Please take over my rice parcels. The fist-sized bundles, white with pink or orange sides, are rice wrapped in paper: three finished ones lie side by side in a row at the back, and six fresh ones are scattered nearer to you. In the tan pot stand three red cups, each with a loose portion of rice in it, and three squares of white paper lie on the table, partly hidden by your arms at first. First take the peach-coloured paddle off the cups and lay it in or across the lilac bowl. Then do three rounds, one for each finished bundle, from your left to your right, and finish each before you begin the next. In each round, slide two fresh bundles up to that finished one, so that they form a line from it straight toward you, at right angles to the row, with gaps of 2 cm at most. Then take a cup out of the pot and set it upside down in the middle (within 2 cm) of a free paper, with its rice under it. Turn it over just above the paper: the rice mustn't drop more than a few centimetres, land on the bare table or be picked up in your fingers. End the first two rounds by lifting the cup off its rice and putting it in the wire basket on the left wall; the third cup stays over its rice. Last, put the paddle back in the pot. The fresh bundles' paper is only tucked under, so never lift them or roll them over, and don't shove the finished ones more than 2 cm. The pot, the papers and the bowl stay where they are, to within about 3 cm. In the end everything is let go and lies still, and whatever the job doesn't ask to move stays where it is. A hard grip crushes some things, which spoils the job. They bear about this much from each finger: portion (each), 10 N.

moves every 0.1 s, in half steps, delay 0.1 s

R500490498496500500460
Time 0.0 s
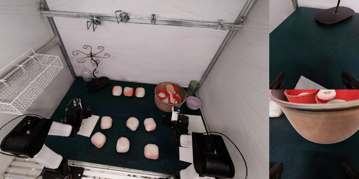C546 R567685367491546588599512503094 L410685380481543588598501521095

R500480496494500499460
R499454492488502498466
R500426496487502496486
R501414494481502494493
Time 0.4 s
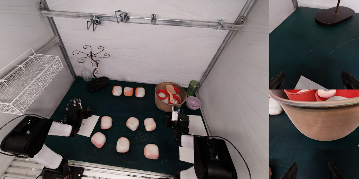C546 R567678367492550586599512502042 L410685380481543588598501521095

R500424484473502495500
R499440474463502494500
R500446470457504493500
R504448487453504492500
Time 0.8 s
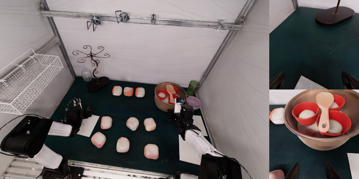C546 R567665367494557582600510500042 L410685380481543588598501521095

R511448505451504492500
R518470530451504492500
R521500542449504494500
R518522530455502495500
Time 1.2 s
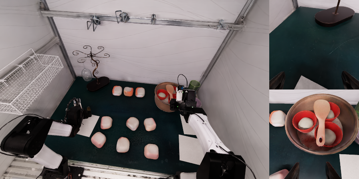C546 R569653375498570571600506497042 L410685380481543588598501521095

R518522534461502495500
R517510536467502494500
R516500544473502495500
R515502536477500495500
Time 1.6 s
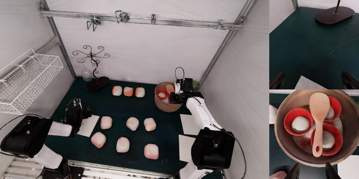C546 R571654385500580560600504495042 L410685380481543588598501521095

R513506523479500496500
R510506517481500496500
R512506515483500496500
R512506513485500496500
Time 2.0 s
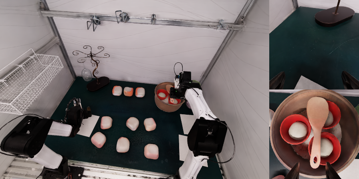C546 R572654390501584554600502495042 L410685380481543588598501521095

R509506507488500498500
R509506505488500498500
R509504505490502497500
R509502511490502497500
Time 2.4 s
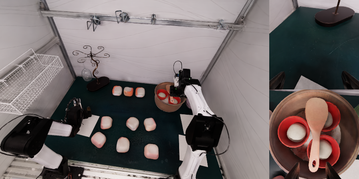C546 R573654393502586551600501495042 L410685380481543588598501521095

R509504509490500497500
R507506505492500499500
R506508497492500499500
R505508493494500499500
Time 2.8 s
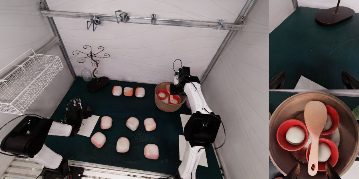C546 R574654394502587549600501494042 L410685380481543588598501521095

R506504497
R506504497
R506504497
R506504499
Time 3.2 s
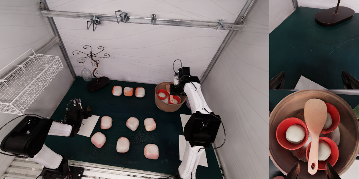C546 R574654394502588548600501494042 L410685380481543588598501521095

R504504500
R504502500
hold
hold
